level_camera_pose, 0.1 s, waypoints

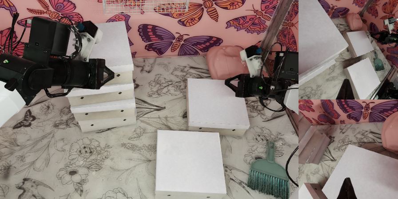R 264 625 571, -59 52 61, 80 40 44, 0. L -91 477 457, 62 59 52, 79 -43 -45, 0. Camera 803, 1 78 62, 100 -1 0
R566656393441552561580540544000 L477619364562559552579457455000

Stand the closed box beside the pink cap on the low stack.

R588671390440551562580540545000 L512641370573544553568464436001
